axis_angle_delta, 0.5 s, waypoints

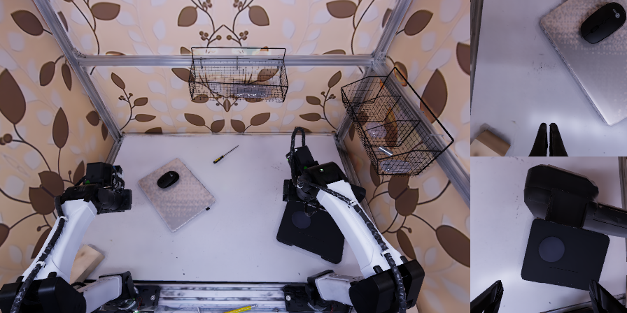R 262 -267 209, 34 -15 -93, -18 -98 10, 85. L 266 342 158, 41 7 -91, 12 -99 -2, 0. Camera -127 -54 893, 63 1 -77, 0 -100 -1

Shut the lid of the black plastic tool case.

right position: 6.2 -1.7 2.6; rotation: 0.41 -0.16 -0.90 11.8; gripper: 8.6
left rotation: 0.06 -0.22 -0.97 0.1
